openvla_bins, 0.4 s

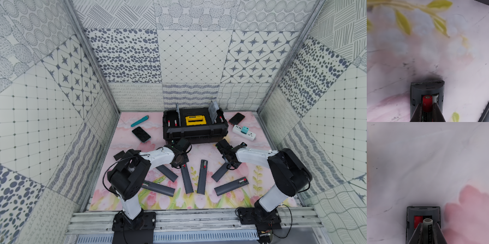R 313 232 922, 40 25 88, 68 57 -47, 9. L -11 240 906, 16 38 91, 94 -35 -2, 10. Camera 877, 2 -65 -76

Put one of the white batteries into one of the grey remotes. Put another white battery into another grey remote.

128 126 127 128 128 128 70 128 127 126 128 128 128 71
